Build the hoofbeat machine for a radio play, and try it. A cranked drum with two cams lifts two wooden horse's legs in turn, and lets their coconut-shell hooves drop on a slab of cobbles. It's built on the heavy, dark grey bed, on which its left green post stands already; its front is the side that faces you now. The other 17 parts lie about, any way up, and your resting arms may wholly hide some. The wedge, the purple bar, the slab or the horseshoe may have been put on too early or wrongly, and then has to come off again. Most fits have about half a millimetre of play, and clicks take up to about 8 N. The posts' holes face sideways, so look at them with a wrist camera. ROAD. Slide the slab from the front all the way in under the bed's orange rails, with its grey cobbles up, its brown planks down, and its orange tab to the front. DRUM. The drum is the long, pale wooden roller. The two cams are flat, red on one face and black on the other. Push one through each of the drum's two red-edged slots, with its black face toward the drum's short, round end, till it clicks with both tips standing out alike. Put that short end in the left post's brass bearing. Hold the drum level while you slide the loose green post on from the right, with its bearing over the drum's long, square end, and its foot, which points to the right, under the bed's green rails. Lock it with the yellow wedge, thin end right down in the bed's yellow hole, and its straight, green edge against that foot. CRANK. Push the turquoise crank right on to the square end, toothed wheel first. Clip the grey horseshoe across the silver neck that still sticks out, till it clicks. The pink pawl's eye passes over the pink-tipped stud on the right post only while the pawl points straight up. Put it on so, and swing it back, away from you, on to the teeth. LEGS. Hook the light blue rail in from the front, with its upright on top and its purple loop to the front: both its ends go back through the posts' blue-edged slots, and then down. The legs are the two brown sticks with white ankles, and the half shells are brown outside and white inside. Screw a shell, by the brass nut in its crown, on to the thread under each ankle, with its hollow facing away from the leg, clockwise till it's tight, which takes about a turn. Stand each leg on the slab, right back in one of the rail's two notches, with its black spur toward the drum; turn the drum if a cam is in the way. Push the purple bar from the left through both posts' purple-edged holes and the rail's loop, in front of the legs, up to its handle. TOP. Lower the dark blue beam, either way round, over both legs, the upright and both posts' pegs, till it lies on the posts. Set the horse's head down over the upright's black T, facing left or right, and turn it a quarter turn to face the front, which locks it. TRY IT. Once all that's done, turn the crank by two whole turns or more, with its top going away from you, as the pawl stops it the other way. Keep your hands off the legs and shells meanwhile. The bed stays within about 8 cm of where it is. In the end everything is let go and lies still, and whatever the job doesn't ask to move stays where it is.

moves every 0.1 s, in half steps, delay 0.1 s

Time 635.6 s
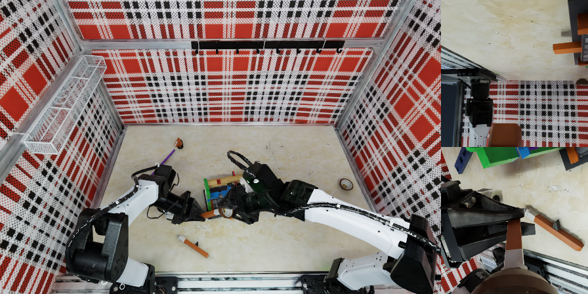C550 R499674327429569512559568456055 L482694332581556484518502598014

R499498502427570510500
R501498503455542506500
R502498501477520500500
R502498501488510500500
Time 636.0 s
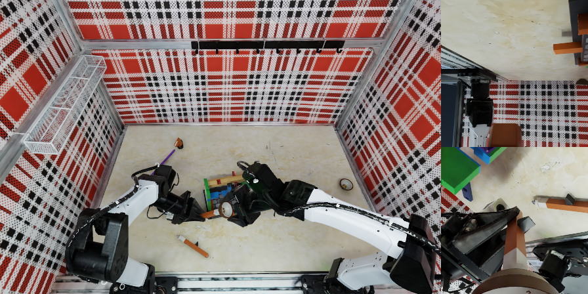C550 R498674327429569512539554425055 L482694332581556484518502598014

R502498501494504499500
hold
hold
hold
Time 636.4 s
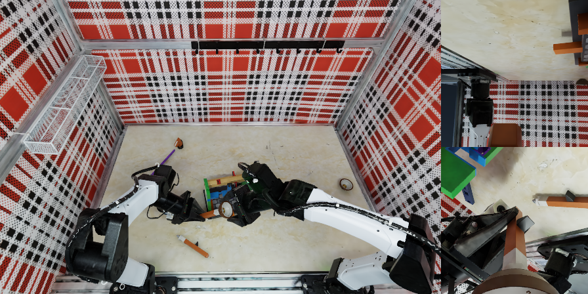C550 R498674327430570512537551422055 L482694332581556484518502598014

hold
hold
hold
R500498500500498500515
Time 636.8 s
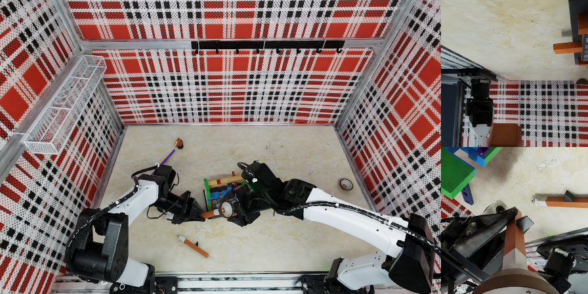C550 R498674327430570512537550422055 L482694332581556484518502598014

R500500500500498500515
R498498499502498501510
R497492501 L497508501
R497490501 L496512500
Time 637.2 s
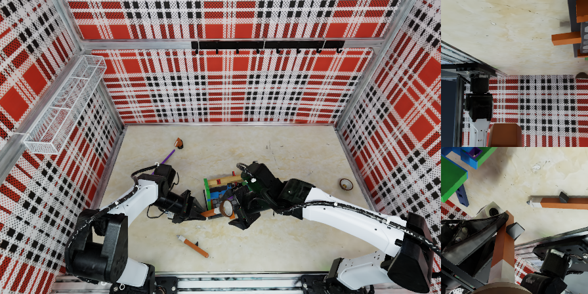C550 R498675326431572510538549422069 L483692333583554485518501598014

R498490503 L496512500
R497490505533470499500 L496512500
R499492506563438495500 L497510498
R499492506588412491500 L497510498
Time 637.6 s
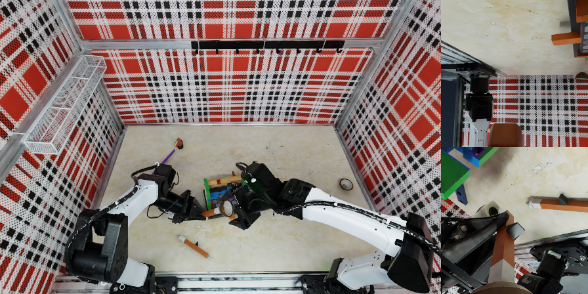C550 R498675326431571510547556432069 L483692333583554485518501598014

R497492505604398489500 L497510498
R497494505612390487500 L497508498
R498494503615388486500 L497508498
R498494503617386485500 L498506496
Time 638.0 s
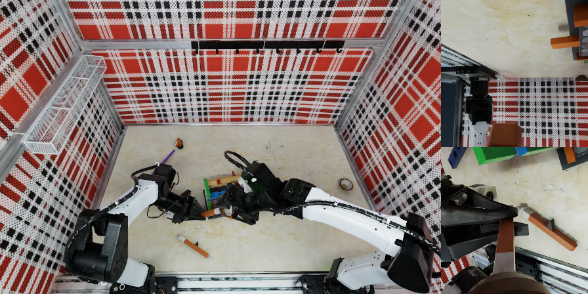C550 R499676327430571509571570495069 L482693333582556485518501598014

R498494503617386485500 L499504497
R499494502619386484500 L499504497
R499494502619386484500 L499504497
R499496502619386484500 L499504497
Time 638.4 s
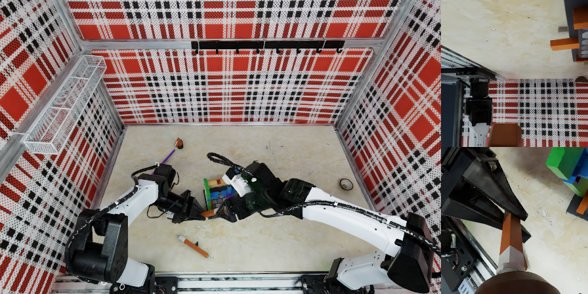C550 R500676329431572508561552559069 L482693333581556485518501598014

R501496503619386484500
R501496503620386485500
R499496502620386485500
R500496500619386484500
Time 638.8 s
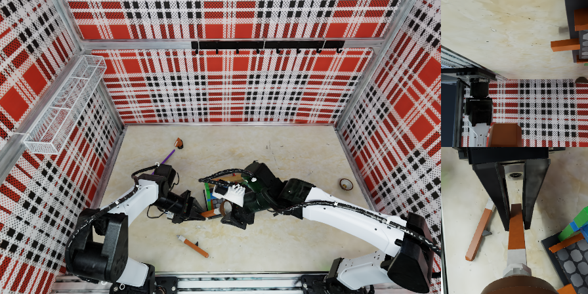C550 R499675331431572509509496600069 L482693333581556485518502598014

R502498501619386484500
R504500500619388484500
R503500499619388484500
R504502498617388483500
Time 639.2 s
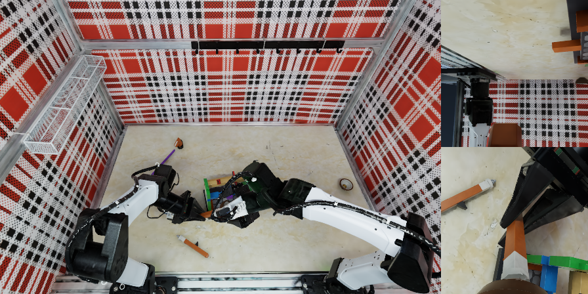C550 R497673332431572510455447571069 L482693332581556484518502598014

R505504499617388483500
R506506497584420487500
R506506497551450493500
R506504497525476496500
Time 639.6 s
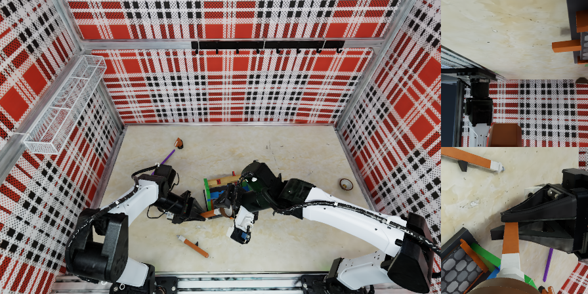C550 R496672331431571511430430516069 L482693332581556484518502598014

R505504499510490499500
R506504497
R506504497
R506504497
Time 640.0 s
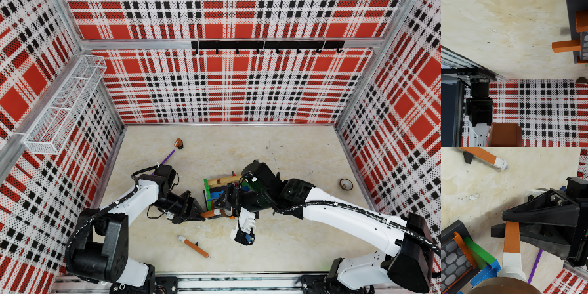C550 R496672331431571511429430508069 L482693333581556484518502598014

R504504498
R503504499
R501502498
hold
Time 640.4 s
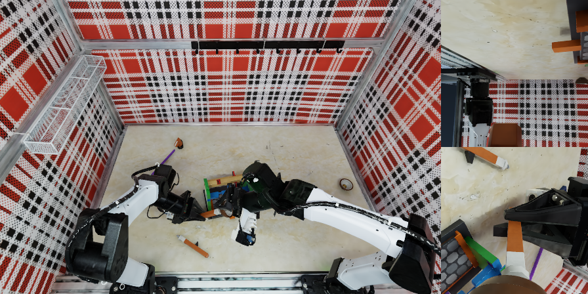C550 R497672331431571512429430508069 L482693333581556484518502598014

hold
hold
R501500498500500500495
R501500498500500500495
R501500498500500500490
